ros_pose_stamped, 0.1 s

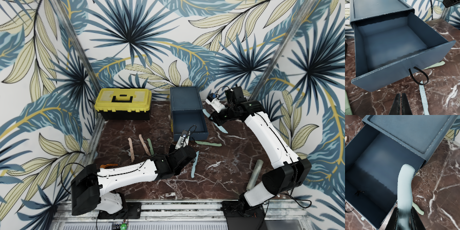R 373 -156 270, 43 39 -81, 63 -78 -5, 16. L 257 -12 211, 82 -30 -49, -35 -94 -1, 4. Camera -105 59 902, 62 -2 -78, -1 -100 1
right_pose: {position: {x: 0.3734, y: -0.1562, z: 0.2702}, orientation: {x: -0.900, y: -0.312, z: -0.280, w: 0.123}}
right_gripper: {position: 0.0157}
left_pose: {position: {x: 0.2568, y: -0.0116, z: 0.2108}, orientation: {x: 0.848, y: -0.158, z: 0.499, w: 0.085}}
left_gripper: {position: 0.0036}

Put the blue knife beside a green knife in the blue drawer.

right_pose: {position: {x: 0.3860, y: -0.0910, z: 0.2754}, orientation: {x: -0.892, y: -0.365, z: -0.243, w: 0.114}}
right_gripper: {position: 0.0000}
left_pose: {position: {x: 0.2568, y: -0.0117, z: 0.2108}, orientation: {x: 0.848, y: -0.158, z: 0.499, w: 0.085}}
left_gripper: {position: 0.0038}
